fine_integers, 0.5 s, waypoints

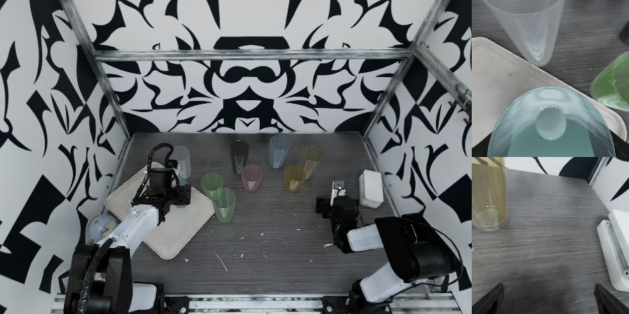R 361 -319 49, 86 -25 -45, -17 -96 22, 90. L 367 272 106, 68 -7 -73, -10 -100 1, 77. Camera -118 66 894, 63 -1 -78, 0 -100 0
36067,-31875,4927,24636,-454,14643,9000,36681,27213,10556,28767,-1378,11463,7723

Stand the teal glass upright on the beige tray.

36072,-31875,4935,24633,-456,14647,9000,36895,27418,11196,28645,-1242,11957,5628
